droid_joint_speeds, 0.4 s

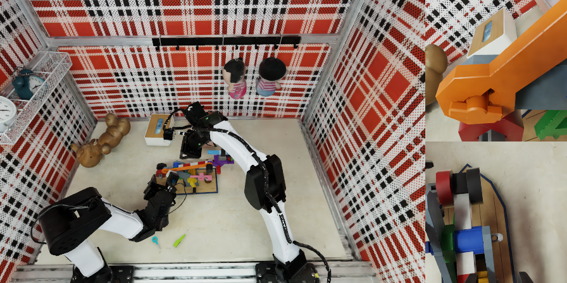R joints 35 127 123 -62 -25 -47, 391 48 180, 8 56 -83, 100 -7 5, 29. L joints -50 97 22 52 -57 18, 320 139 104, 96 15 -22, -1 -80 -60, 54. Camera -133 -64 879, 64 0 -77, -1 -100 -1

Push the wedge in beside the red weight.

[0.00, 0.00, 0.00, 0.00, 0.00, 0.00, 0.69, 0.00, 0.00, 0.00, -0.01, 0.00, -0.01, 0.42]
